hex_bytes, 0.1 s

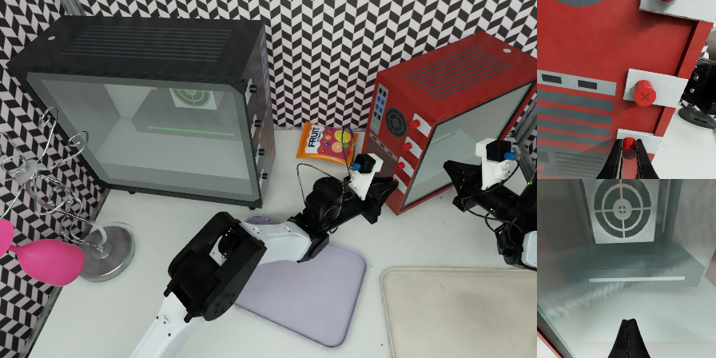R 344 574 471, -46 11 88, 89 2 46, 0. L 224 608 457, 89 -1 46, 45 -19 -87, 13. Camera 725, -6 78 62, 100 8 0

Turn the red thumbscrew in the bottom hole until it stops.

800800800800800800FFF8008008007FB802A8FFFF
